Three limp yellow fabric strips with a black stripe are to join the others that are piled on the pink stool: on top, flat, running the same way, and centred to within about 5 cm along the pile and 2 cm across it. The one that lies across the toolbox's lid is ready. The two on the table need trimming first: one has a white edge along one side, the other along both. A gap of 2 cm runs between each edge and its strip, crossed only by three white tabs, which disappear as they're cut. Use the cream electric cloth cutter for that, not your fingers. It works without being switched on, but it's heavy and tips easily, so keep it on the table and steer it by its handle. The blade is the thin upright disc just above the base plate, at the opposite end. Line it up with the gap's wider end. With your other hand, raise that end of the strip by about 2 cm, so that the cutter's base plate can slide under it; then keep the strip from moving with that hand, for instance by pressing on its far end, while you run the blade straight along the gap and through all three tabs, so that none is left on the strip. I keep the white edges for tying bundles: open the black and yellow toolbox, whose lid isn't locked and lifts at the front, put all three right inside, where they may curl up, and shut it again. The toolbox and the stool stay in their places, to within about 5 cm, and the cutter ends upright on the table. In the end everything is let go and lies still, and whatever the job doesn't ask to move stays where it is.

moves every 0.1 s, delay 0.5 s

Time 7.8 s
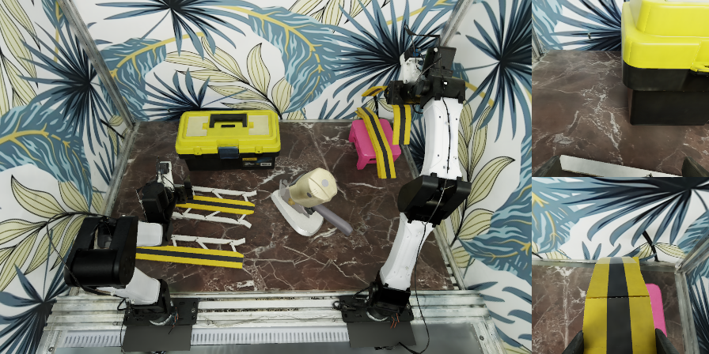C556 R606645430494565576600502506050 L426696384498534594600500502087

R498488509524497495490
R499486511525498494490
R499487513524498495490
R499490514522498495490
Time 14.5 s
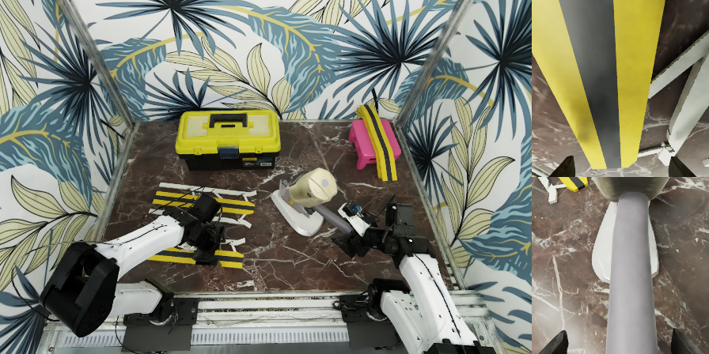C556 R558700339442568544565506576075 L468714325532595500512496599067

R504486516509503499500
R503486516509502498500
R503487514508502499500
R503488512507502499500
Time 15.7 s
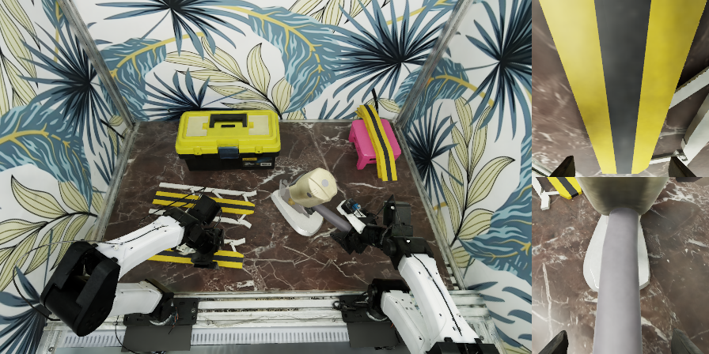C556 R558698342443565550566500575075 L467715323532595497512499599067

R498500498500500500460 L498493496498500501500
R498500498500500500460 L501492501501500500500
R499502498499500500463 L506491509504500498500
R500502498499501500472 L509490514510500494500
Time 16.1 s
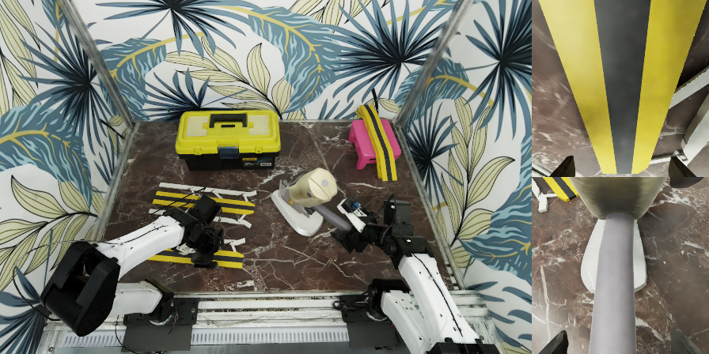C556 R558697343443565550566500575075 L467715323532595497512499599067

R501503498499501500476 L510489516515500491500
R501503498499501500476 L508492512515500491500
R501503499499500500476 L504496506513500492500
R492495495501493504490 L501502502506500497500
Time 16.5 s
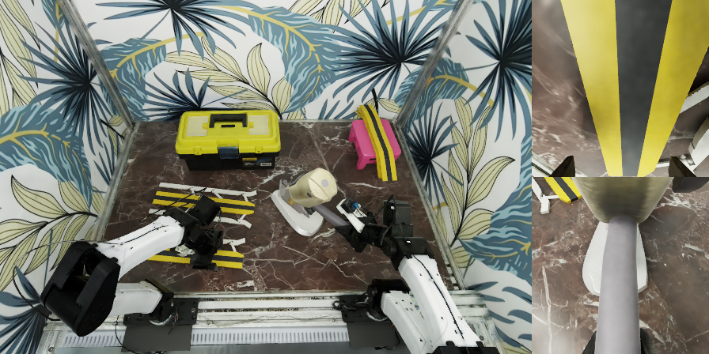C556 R557697342443565551566499575025 L466715322530595495512502599067

R483487491504486508490 L500505500500500500500
R482487485504481508490 L501506501497500502500
R483487479504476509490 L501508502496500503500
R484487476503474509490 L503507504496500503500
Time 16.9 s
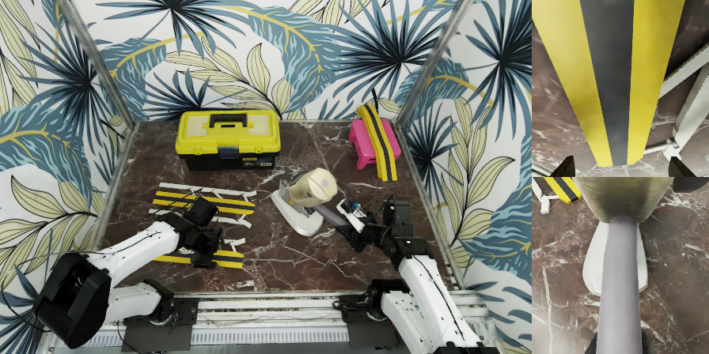C556 R557697342443565551566499575025 L467714324536593505512490599067

R484487473503474510490 L504504506497500502500
R483487472503474510490 L506501508499500501500
R483487471503475510490 L505500508500500501500
R482487471502475511490 L504500506
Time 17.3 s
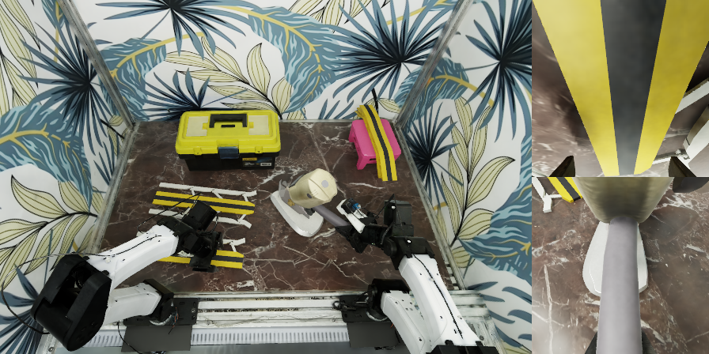C556 R558697341441565548563499578025 L466717322534594501512495599067

R483486472502476511490 L502500505
R483487472501477511490 L501500504
R483488471501478510490 L501500503
R483489468499479509490 L501500503
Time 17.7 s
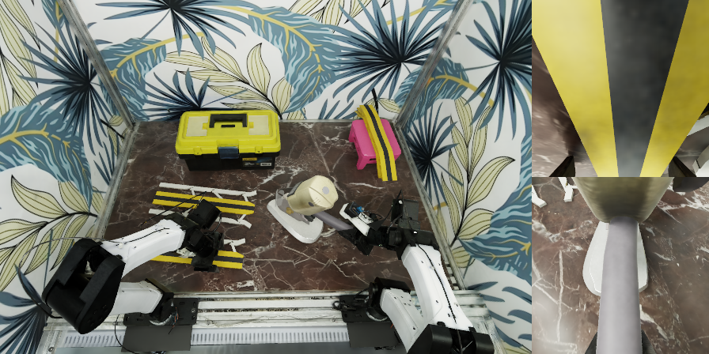C556 R559697338435565539550499586025 L467719323532595497512499599067

R483491466497479508490 L501500503
R482491465496479508490 L500500503
R481491466496480508490 L500500502
R480491467495482508490
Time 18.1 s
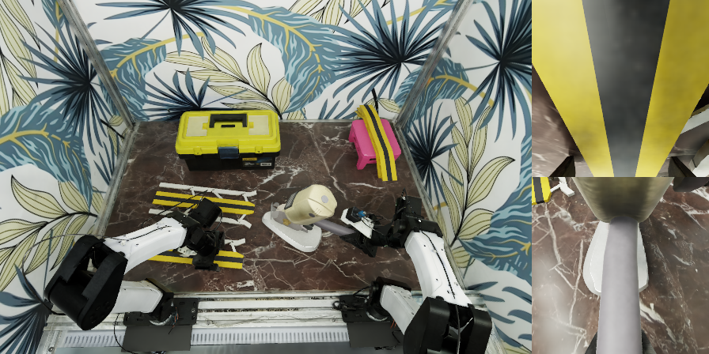C556 R559697334429565527535499594025 L467719323532595496512500599067

R480491468495483509490
R482491474495487509490
R484491480495491509490
R486491483495494508490
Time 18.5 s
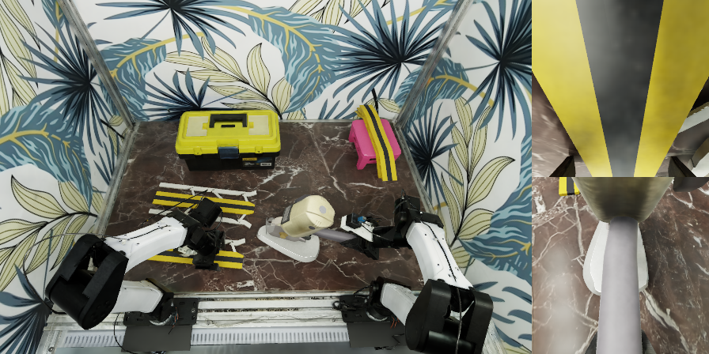C556 R558697330426565516520499598025 L467719323532595496512500599067

R487491484494495508490
R494497490496497504490
R499503495498498500490
R499503495
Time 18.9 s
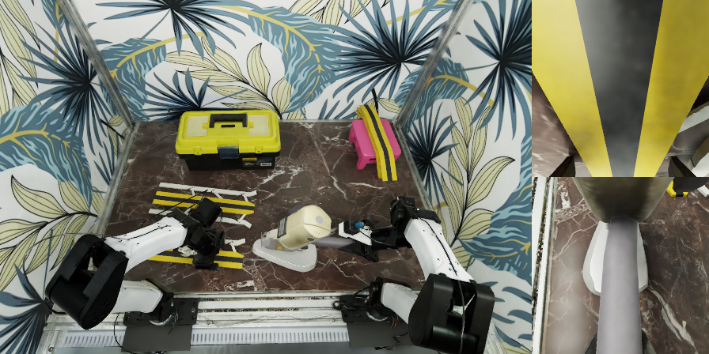C556 R556697326424565508509499600025 L467719323532595496512500599067

R499503495498498500490
R499503494498498500490
R499503495498498500490
R499503494498497500490
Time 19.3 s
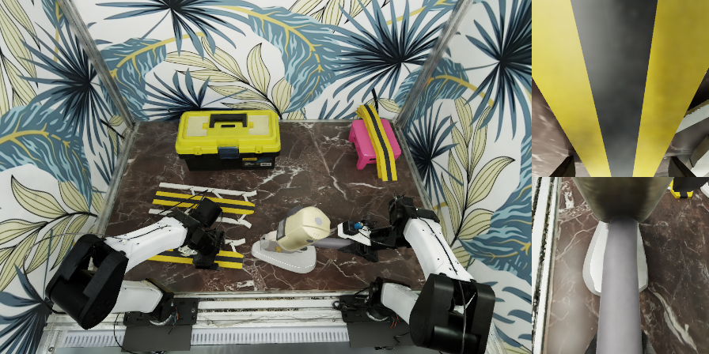C556 R556697326424565507508499600025 L467719324532595497512499599067

R499502495498497500490
R499502495
R499502495
R499502495
R499502495
R499502494
R499502494
R499502497499499500490 L500500500500501500476
R500501499499500500490 L500500500500501500476
L500500499499502499487
L500500499499502499493
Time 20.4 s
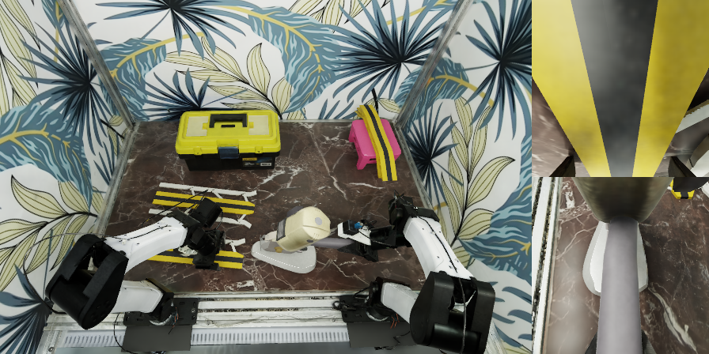C556 R556697326424565506507499600025 L467719324532595497512499599067

L501493499499501499493
L501486499500502500493
L500482499
L500480500
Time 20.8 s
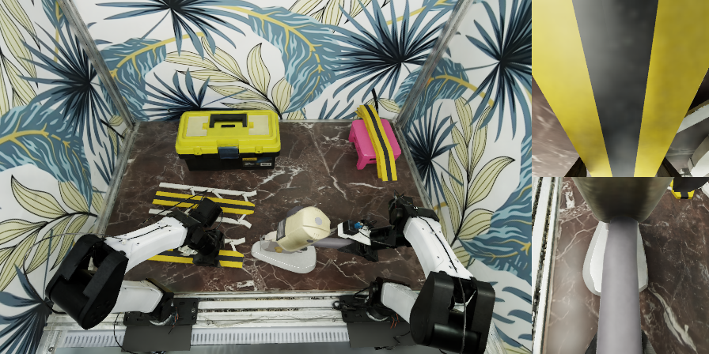C556 R556697326424565506507499600025 L467719324531595497512499599050

R493487502498504509490 L500484499
R485473505497507517490 L500489499
R478473506497506516490 L501493499
R471474508498506515490 L501494499
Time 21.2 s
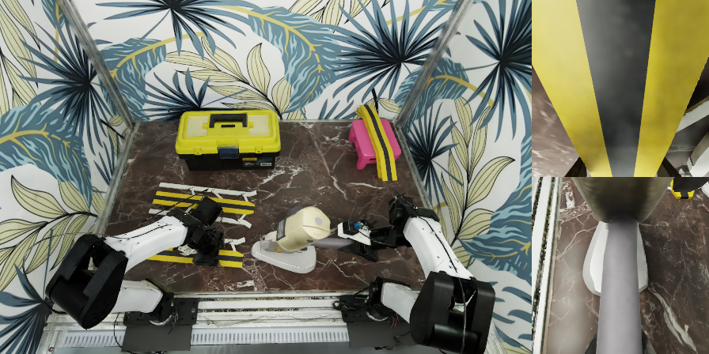C556 R556697326424565506507499600025 L467717324530595496512500599050

R466475508500504514490 L501494500
R465477507500504514490 L501494500
R465476508500503514490 L502495500
R464475509501502513490 L502496501
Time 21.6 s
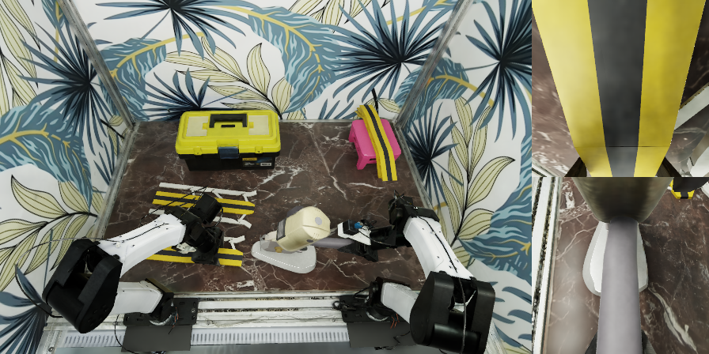C556 R555697326424565506508500600025 L467715324530595496513500599050

R466474508502501514490 L502498501
R468474507502501514490 L502499501
R472474503502499515490 L502499501
R475473500502497516490
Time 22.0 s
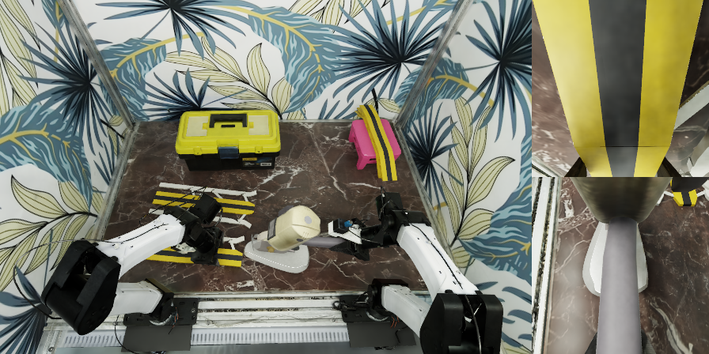C556 R548696326425566506507500600025 L467714324530595496513500599050

R480473500502496516490 L502502500
R483473500503496515490 L502505501
R491487501502499508490 L501505500
R498502501500501501490 L501506500
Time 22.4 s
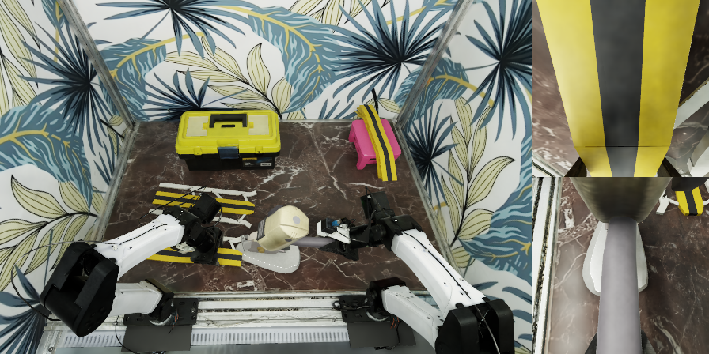C556 R542696326425566505507501600025 L467713324530595497513499599050

R498501501 L500506499
L499506498
L499506498
L499506497
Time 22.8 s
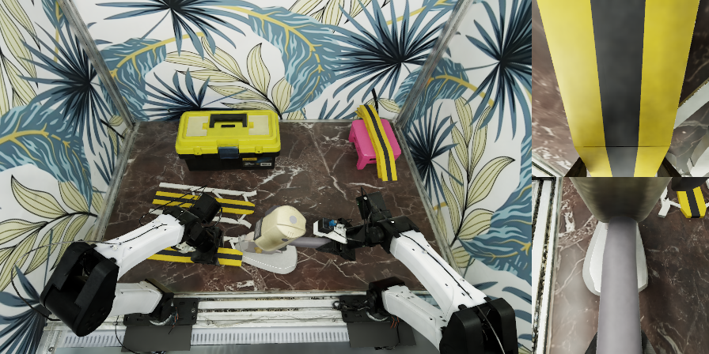C556 R540696326425566505507502600025 L467713324531595497513498599050

L498506497
L498506497
L498504497
L498503498
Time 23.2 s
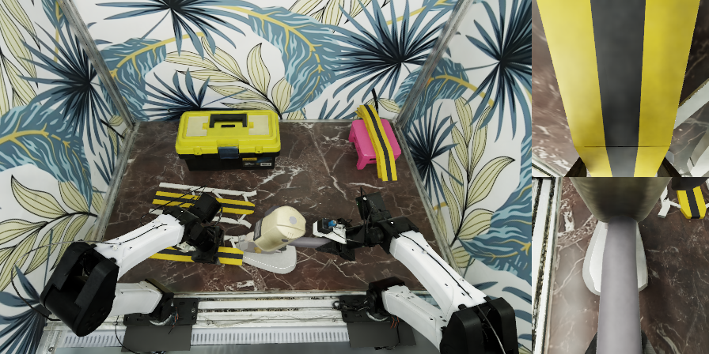C556 R540696326425566505507501600025 L468713324532595498513498599050

L498501498
L498501498
L499501498
hold
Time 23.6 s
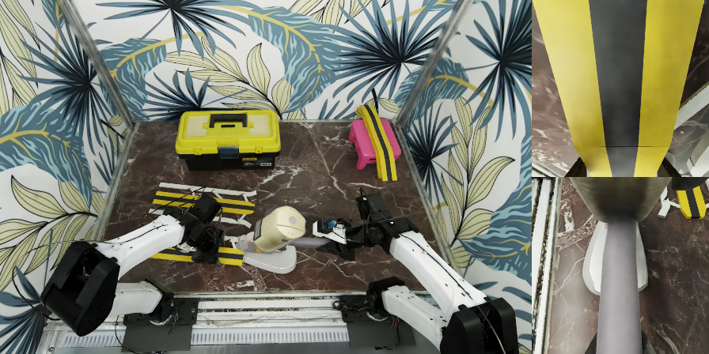C556 R540696326425566505507501600025 L468714324532595498514498599050

hold
hold
L499500499499499500517
L499500499499499500517
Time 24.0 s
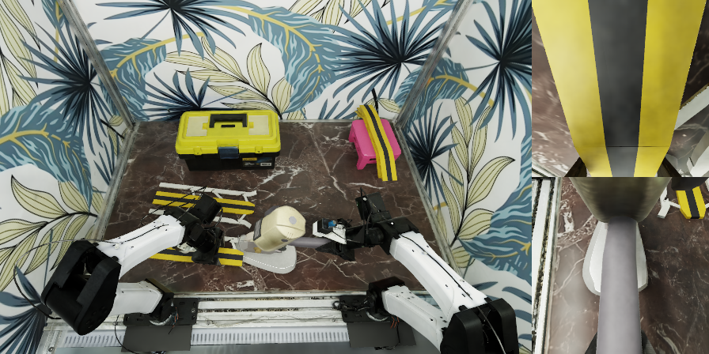C556 R540696326425566505507501600025 L468715324532595497514498599050

L499500499499499500512
hold
hold
hold
L498500496498500501500
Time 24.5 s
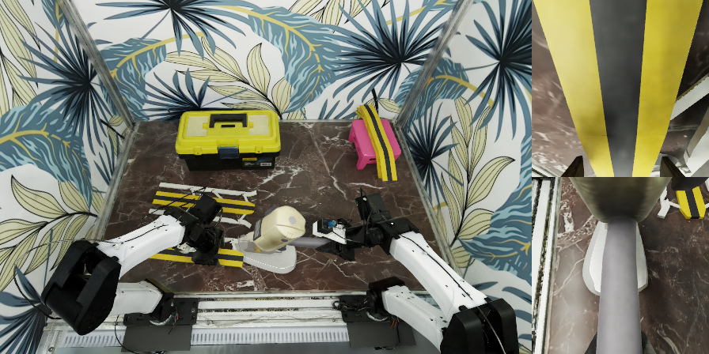C556 R540696326425566505508501600025 L467715324532595497514498599066

L495501493496500502500
L494490490496503502500
L494479490497506502500
L477473498500510501500
L460470510504512500500
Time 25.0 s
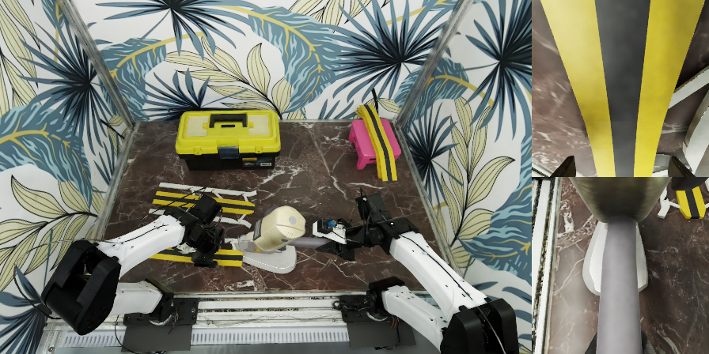C556 R540696326425566505508501600025 L467715324531595497514499599066

L438479517505510501500
L427488517505511503500
L423493517504511504500
L423494518504511505500
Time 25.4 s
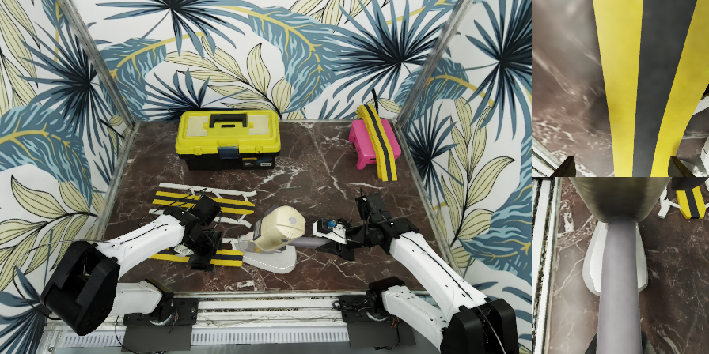C556 R540696326425566505508501600025 L465712320528595491517505598066

L430495519504510505500
L436496519504510505500
L439498521505509506500
L438500523506508507500
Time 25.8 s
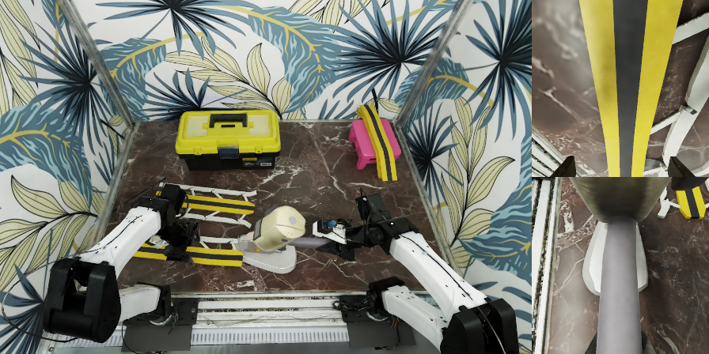C556 R540696326425566505508501600025 L446708326529596494512502599066

L440506522506506507500
L443511523506504508500
L460516518505503506500
L475519515505502505500
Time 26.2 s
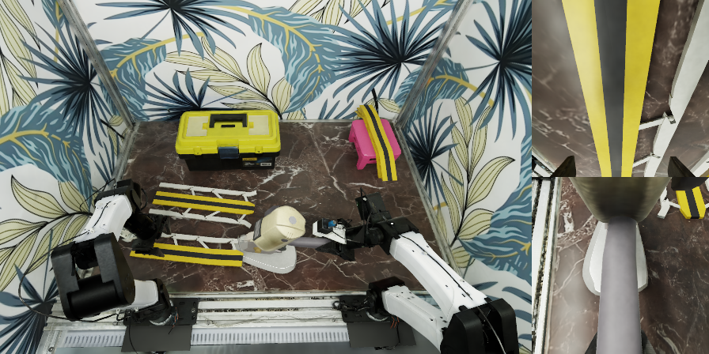C556 R540696326425566505508501600025 L424708331527596496511501599066

L486517511504502504500
L491516506503502503500
L491513502501501503500
L489510501500501504500
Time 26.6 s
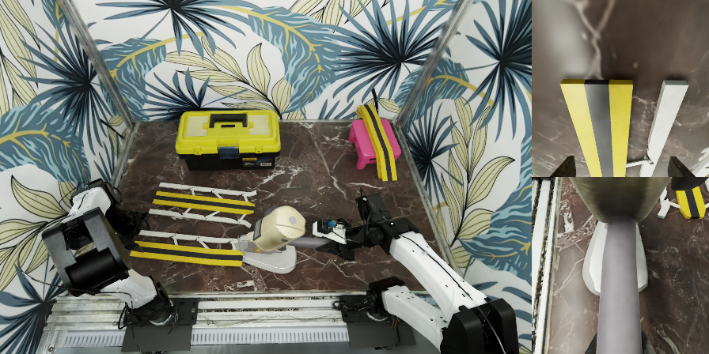C556 R540696326425566505508501600025 L408711335524597498510499599066

L491514496498501504500
L495520490494502503500
L496518490495502502500
L496517490495502502500
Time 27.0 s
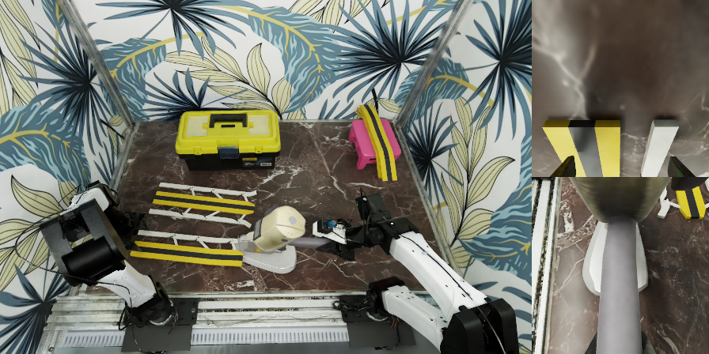C556 R540696326425566505508501600025 L405717336523597500511498599066

L496517490495502502500
L496517490495502502500
L496517490495502502500
L496517490495502502500
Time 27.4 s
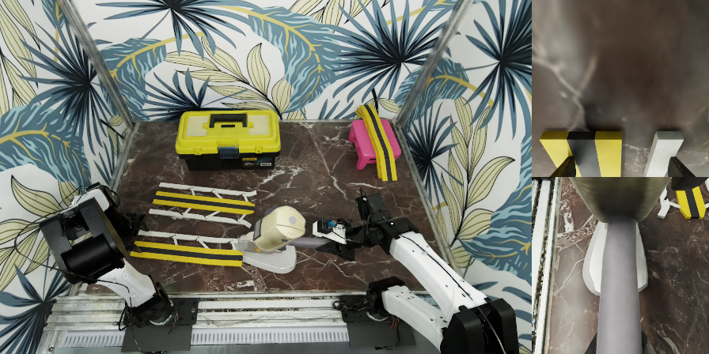C556 R540696326425566505508501600025 L404717336523597500510498599066

L496517490495502502500
L496517490495502502500
R494488505504499505490 L497517485492502502500
R489476509508498510490 L497517481490502502500
R479474513509499510490 L497517481490502502500
R470472517510500510490 L497517481490501502500
R463471519510500510490 L497517481491502502500
R460469521511500511490 L497517481491502502500
R459467522511500512490 L497517481491502502500
R458465523512501513490 L497517481491502502500
R455463523512501513490 L497517481491502502500
R450461523512500514490 L497517481491502502500
